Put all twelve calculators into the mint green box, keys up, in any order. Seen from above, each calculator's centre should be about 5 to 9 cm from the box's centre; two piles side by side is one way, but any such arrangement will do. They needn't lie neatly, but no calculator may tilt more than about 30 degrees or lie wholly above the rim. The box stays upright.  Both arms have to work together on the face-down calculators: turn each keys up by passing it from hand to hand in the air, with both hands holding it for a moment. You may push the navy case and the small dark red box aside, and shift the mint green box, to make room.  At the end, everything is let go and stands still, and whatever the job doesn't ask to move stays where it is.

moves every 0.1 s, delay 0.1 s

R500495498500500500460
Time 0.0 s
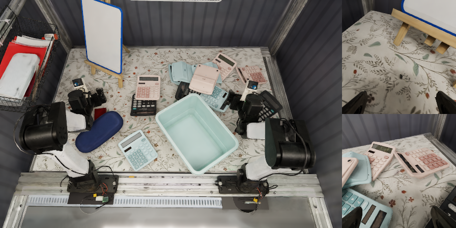C563 R580698380512538592598512483089 L405705388488543590597485520089

R500491496499500500460
R503485497497502501460
R505481498496503501460
R510484506491505502460
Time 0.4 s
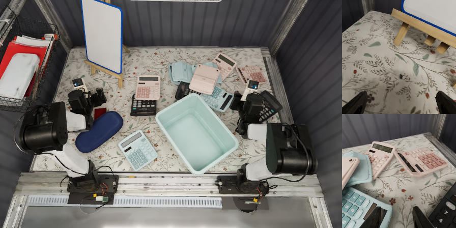C563 R580696379511539591598512483030 L405705388488543590597485520089

R514490510487507503480
R525498518479513505500
R535505521473517506500
R545509524467523509500
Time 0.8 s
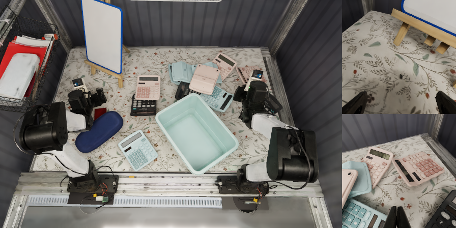C563 R584689385515548587596513476000 L405705388488543590597485520089

R551513519463526512500
R548517508460525514500
R542520498458523515500
R532525487456519515500
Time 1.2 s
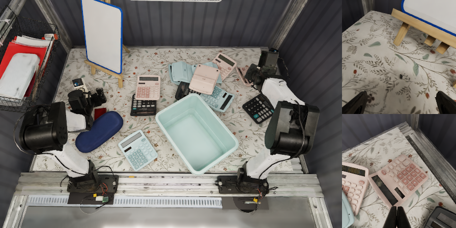C563 R599685400525571566587514452000 L405705388488543590597485520089

R524527480456517515500
R517528474459514514500
R512526470462512513500
R507526469468509511500
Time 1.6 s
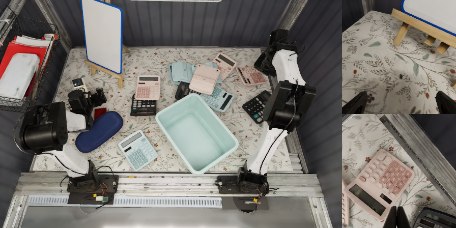C563 R609689404522591535576506436000 L405705388488543590597485520089

R503526470473507509500
R499526472479505507500
R498524478485504505500
R499517483490503504500
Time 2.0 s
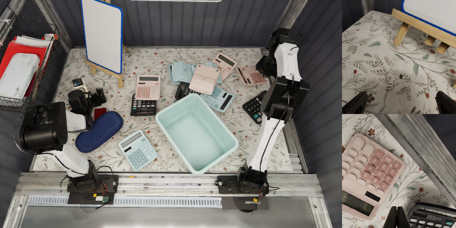C563 R611695400517598514572498431000 L405705388488543590597485520089

R500510488494502503500
R500508490495502502500
R500508490495502502500
R500508490495502502500
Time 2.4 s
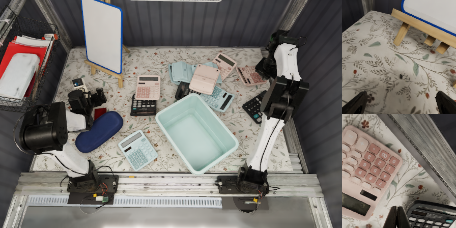C563 R611697399515598512572497431000 L405705388488543590597485520089

R500508490495502502500
R500507491495501501500
R500507493496501501500
R500505496
R500503498
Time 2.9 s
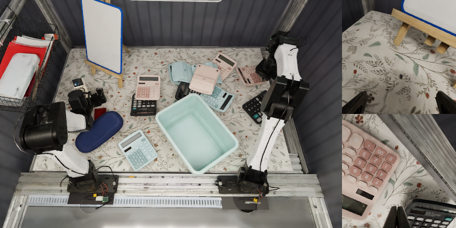C563 R611698397514599509571496430000 L405705388488543590597485520089

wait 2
R500498501
R501498501
R500498501
R500498501
R500498501
R501498501
R501498501
hold
R501504501
R502509501
R503520499
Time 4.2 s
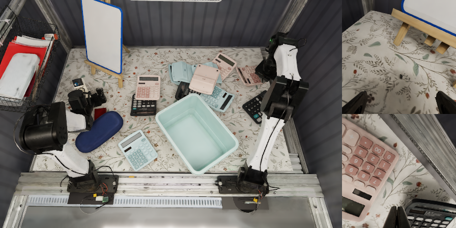C563 R611699397514599507571495430000 L405705388488543590597485520089

R504527500
R505529502
R505525506504499499500
R504521509505499498500
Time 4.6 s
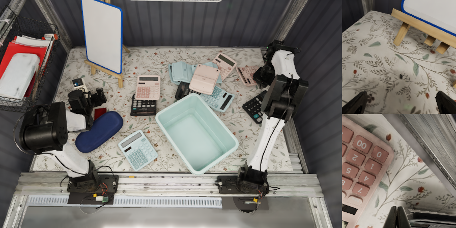C563 R611709394513599503570493429000 L405705388488543590597485520089

R503520509505499498500
R505511500504499499500
R508504490503499499500
R511497482503499499500
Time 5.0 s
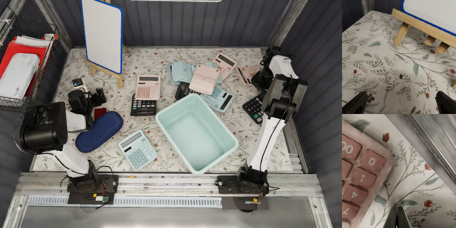C563 R612716394513599506570495429000 L405705388488543590597485520089

R514494476502498499500
R514493472
R513493472501497499500
R512493473501497499500
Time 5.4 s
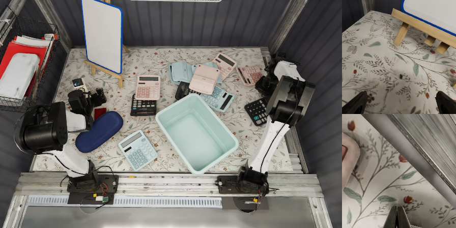C563 R616716386513599507569496428000 L405705388488543590597485520089

R511492473502497498500
R511492474502497498500
R511491473502497498500
R511492479502497499500
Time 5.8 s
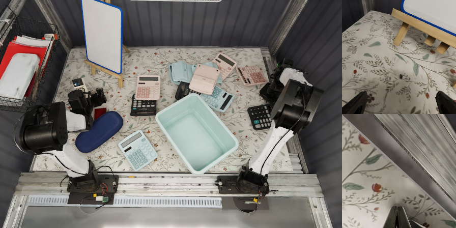C563 R619716376513599506569495428000 L405705388488543590597485520089

R509491484502497498500
R505491493502496499500
R501490498503496499500
R499485503502497499500
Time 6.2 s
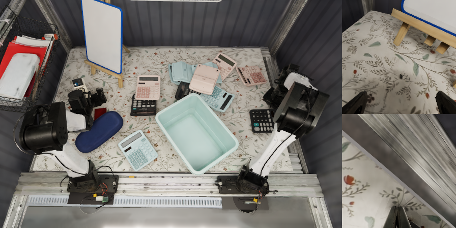C563 R621716371513599505569495428000 L405705388488543590597485520089

R497480506503497499500
R497464509503498499500
R497450513503498498500
R498448511504498498500
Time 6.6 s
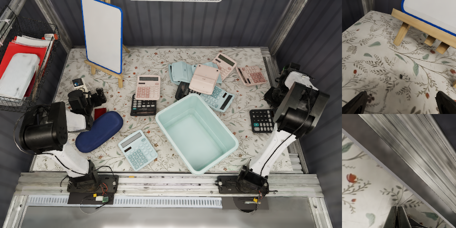C563 R622713371513599505569494428000 L405705388488543590597485520089

R495455505503498499500
R492470498
R493481498
R494486500
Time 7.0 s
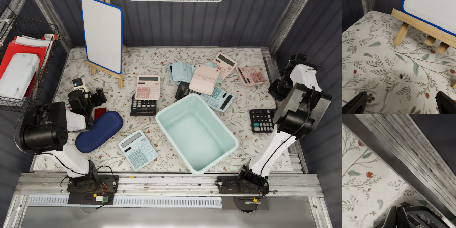C563 R622703373514599507569495428000 L405705388488543590597485520089

R495486503
R495486505503498499500
R496486505503498499500
R497486505503499499500
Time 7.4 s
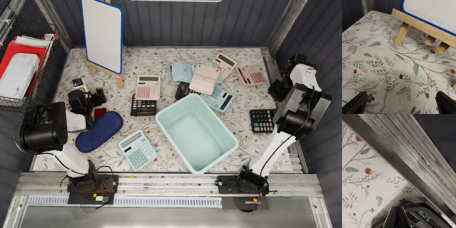C563 R622703373513599505570495429000 L405705388488543590597485520089

R498488504503499499500
R499494502
hold
R499503500
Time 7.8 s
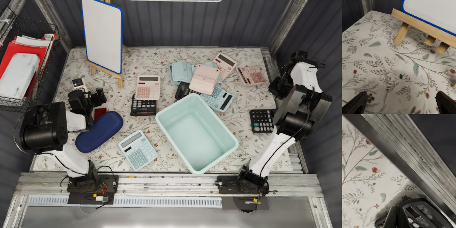C563 R621699374515599509570496429000 L405705388488543590597485520089

R499503500
R500503500
R500503500
R500503500
R500503499
R500503499
R500503499
R500503499
R498496499
R497490500
R483480505502495508500
R470472511505491515500
R451475516509485526540
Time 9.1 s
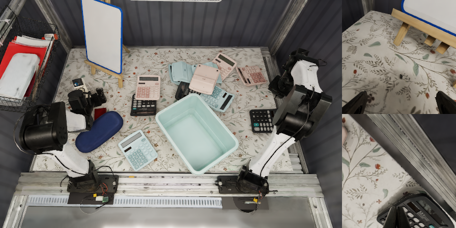C563 R619696375511599509572498430000 L405705388488543590597485520089

R437481518512481535540
R431487516516481541537
R430488515519483545513
R429490518523483546507
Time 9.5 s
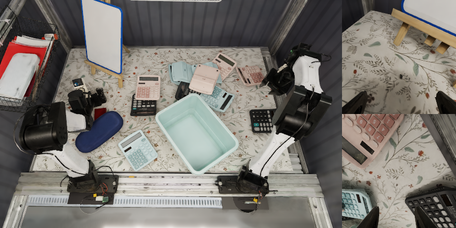C563 R604690380479595522577530444048 L405705388488543590597485520089

R428490520527484546500
R422487525530482544500
R417484528533481543500
R421487528531482536500
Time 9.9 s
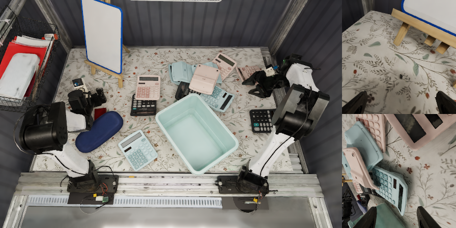C563 R583691384438572532561570463051 L405705388488543590597485520089

R430496524527484531500
R455502519519490521500
R473507515512495514500
R489503511508499509500
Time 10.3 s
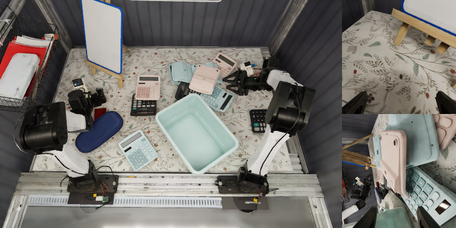C563 R562692390418546534545589489051 L405705388488543590597485520089

R496500507505500506500
R498500504503499505500
R498501502502499504500
R498502500501499504500
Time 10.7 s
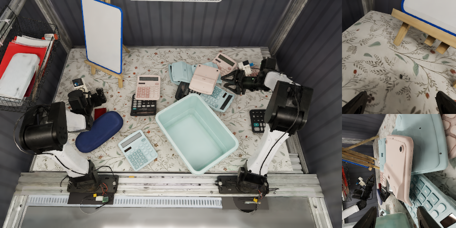C563 R561692392416541536542591494051 L405705388488543590597485520089

R498502501501499504500
R498503500500499503500
R499503499
R499501498
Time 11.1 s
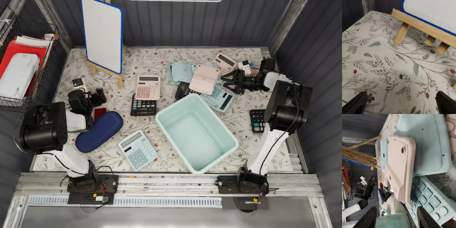C563 R560692392415539536540592495051 L405705388488543590597485520089

hold
hold
hold
hold
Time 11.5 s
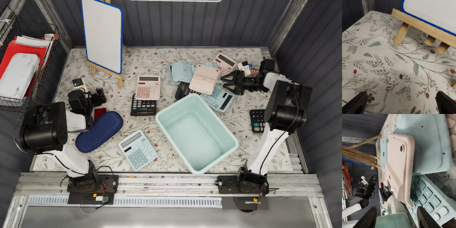C563 R560693392415538536539592495051 L405705388488543590597485520089

R497502501500500501500 L502494497500500500460
R494504502499500503500 L503489495500501501460
R488509505499501506500 L516477488500504505474
R483513508499501508500 L529466483501508510494
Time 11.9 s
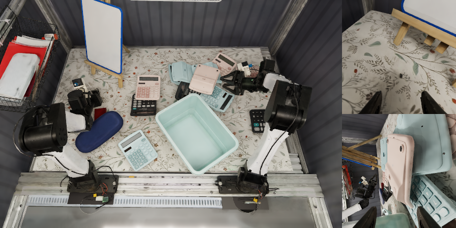C563 R559693392414537536537593494051 L406704387488543590597486520049

R478517512499502508500 L550461477502515519500
R477516517500503506500 L560464472503519526500
R477510519502503504500 L566471468504520533500
R477505521504503502500 L565474467506520537500
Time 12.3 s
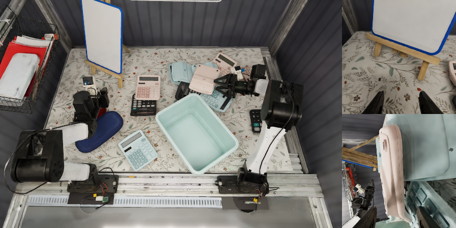C563 R552700393412532535530595490051 L423689380499533594600501501045

R486501517504503500500 L563472469510519540500
R495501513503503499500 L560467471514517541500
R502499510502503499500 L559465474517515540500
R504498507502502499500 L559462477519514538500
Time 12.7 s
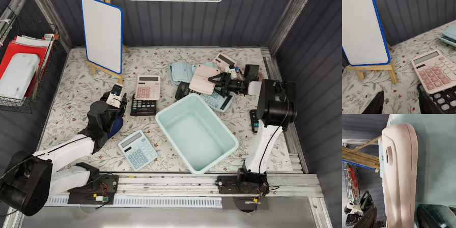C563 R547700396411528536528596493051 L449679369516522596590537476045

R504499506 L560460481518513536500
R504499506 L563455485518513533500
R503499506502502499460 L567451489517513530500
R503498506502501499460 L569457490515513529500
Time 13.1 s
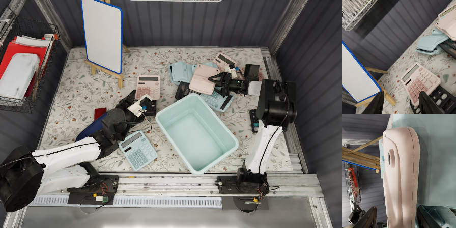C563 R547700396411528536527596493042 L472669360532512594565569468045

R503497506502501499467 L562469498511511525500
R503497505501502498470 L555478505508509522500
R502496505501501499470 L536488512505504516500
R503496505501501499470 L522494515503502511500
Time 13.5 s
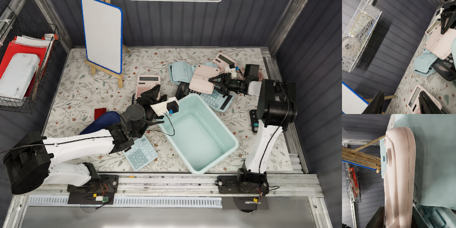C563 R547699397411528536527596493031 L494659359543509590544585470045

R503490505502501498490 L510496509502501506500
R502485505503501498490 L505496505502501503500
R502476505505501498490 L502493503
R502466505507501498490 L502493503
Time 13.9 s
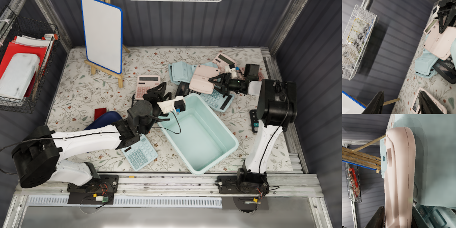C563 R547699396411528536527596492031 L497660361543511589537588471045

R502453505509501497490 L502493503
R503443506512501497490 L502493503
R503433508514501497490 L502493502
R503427508516502497490 L502494502
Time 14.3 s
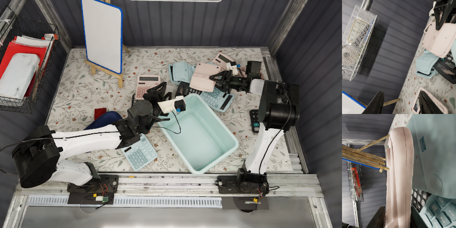C563 R547692396411528536527596494029 L497659361543511589536589472045

R496422502508501498490 L501496501
R490420496500501500490 L501498500
R476430486484501502490
R463445474470501504490
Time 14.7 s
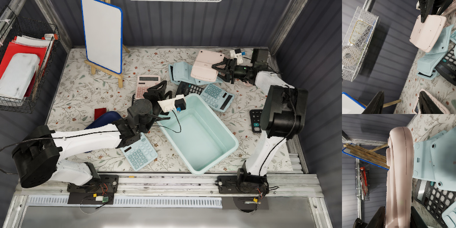C563 R546673397411526538527596498029 L498658361544510589537589472045

R458464469459502504490
R461476469453504503490
R468480474451506500490
R471480478452508498490
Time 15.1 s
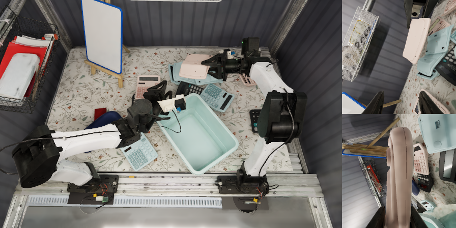C563 R532663390409533524523590462029 L498658361544510589537589472045

R474481482456507497490
R476489484459506497490
R483496486467505497490
R489497488475505498490
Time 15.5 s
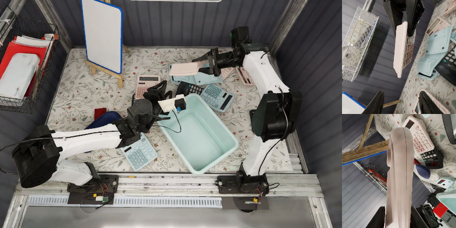C563 R522656385409541512521568429029 L498658361544510589537589472045

R495495492485504498490
R498493497493503498490
R499492500
R499494500
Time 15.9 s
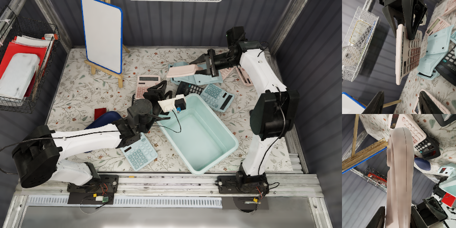C563 R520657383410543508519554418029 L498658361544510589537589472045

R498494501
R498493501
R499494501
R500496500
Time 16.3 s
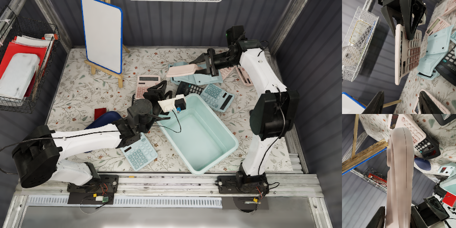C563 R520656383411544508519554418029 L498658361544510589537589472045

hold
hold
hold
R500498500
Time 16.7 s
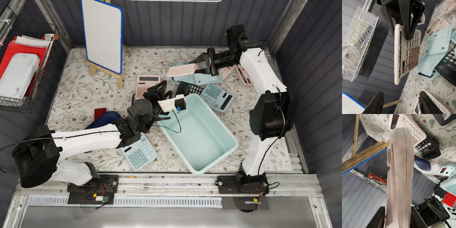C563 R520656383411544508519553418029 L498658361544510589537589472045

R500498500
R500498500
R500498500
R500498500
R500498500
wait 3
L501498507501502500500
L502496513502504500500
L507496525503507500500
L512497533503510501500
L518499534503510501500
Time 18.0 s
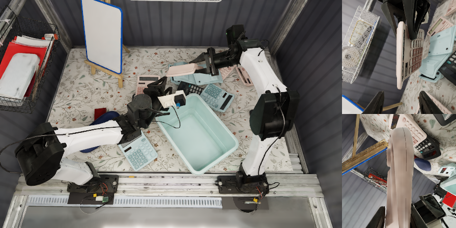C563 R520656383411544509519554418029 L498658367545509589537589472045

L521500530503509501500
L522499523502508501500
L520499521502506500500
L512498513501504500500
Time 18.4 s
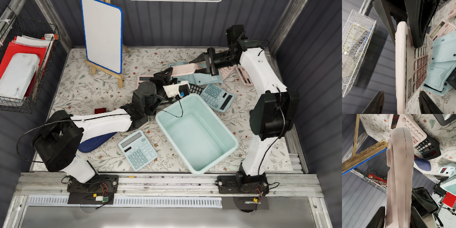C563 R520656383411544509519554418029 L504658378550508586535589471045

L506500506
L502502500
L501504498499502502500
L500504498
